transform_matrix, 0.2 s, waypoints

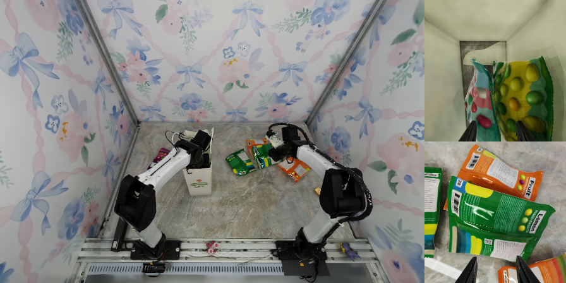R 435 -255 100, 49 13 -86, 46 -88 13, 43. L 333 125 135, 30 -12 -94, 3 -99 14, 44. Camera -116 78 887, 62 -1 -78, 0 -100 1
right matrix: 0.741 0.460 0.489 0.435 0.461 -0.878 0.126 -0.255 0.487 0.132 -0.863 0.100; gripper: 0.043
left matrix: 0.952 0.030 0.305 0.333 0.070 -0.990 -0.121 0.125 0.298 0.137 -0.945 0.135; gripper: 0.044

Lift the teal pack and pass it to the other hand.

right matrix: 0.742 0.460 0.488 0.435 0.461 -0.878 0.126 -0.255 0.486 0.132 -0.864 0.100; gripper: 0.044
left matrix: 0.966 0.053 0.252 0.331 0.070 -0.996 -0.059 0.133 0.248 0.075 -0.966 0.115
